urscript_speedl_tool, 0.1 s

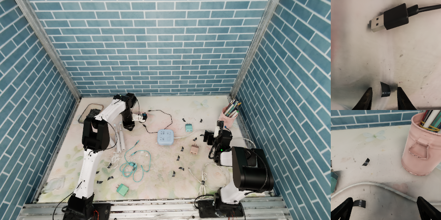R 287 819 518, 7 47 88, 100 1 -9, 92. L -223 863 586, 0 100 -1, 27 -1 -96, 36. Camera 881, 0 76 65, 100 0 0

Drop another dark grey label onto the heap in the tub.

speedl(in_tool([0.000, 0.000, 0.000, 0.00, 0.00, 0.00]), a=5) # right
rq_move(0) # right
speedl(in_tool([-0.005, 0.000, 0.017, -0.01, -0.02, -0.03]), a=5) # left
rq_move(157) # left
